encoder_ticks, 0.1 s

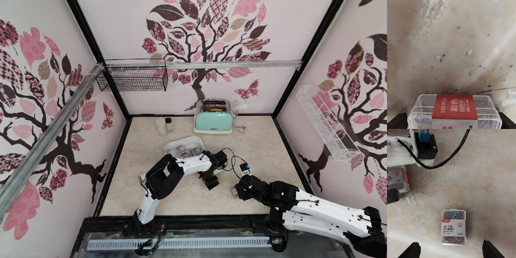R joints 62 45 37 -54 24 40, 148 -168 133, 55 18 -81, 29 -96 -2, 64. L joints -54 118 82 -53 -1 4, 222 -4 17, 3 1 -100, -86 -51 -4, 85. Camera -128 62 886, 65 0 -76, -2 -100 -1
2752,2566,2467,1433,2321,2500,64,1432,3394,2981,1445,2035,2094,85

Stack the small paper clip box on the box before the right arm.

2752,2566,2467,1433,2321,2500,64,1431,3374,3009,1395,2034,2094,85
